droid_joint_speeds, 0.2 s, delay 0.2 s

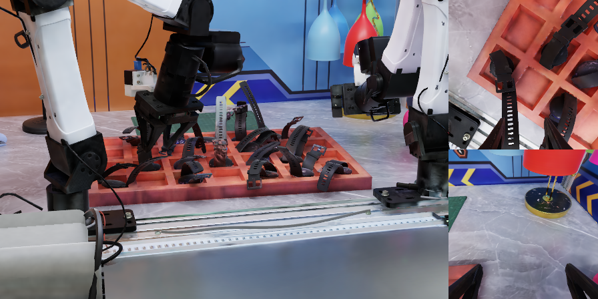R joints 4 89 19 46 11 3, 374 -318 82, 91 -15 -40, -14 -99 4, 96. L joints -67 80 54 -70 -20 -98, 130 150 100, 27 24 -93, 52 -85 -7, 45. Camera -1071 299 471, 93 -21 -30, -22 -98 0

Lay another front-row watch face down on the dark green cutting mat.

[0.00, 0.00, 0.00, 0.00, 0.00, 0.00, 0.00, -0.24, 0.18, 0.35, 0.00, -0.18, 0.43, 0.53]
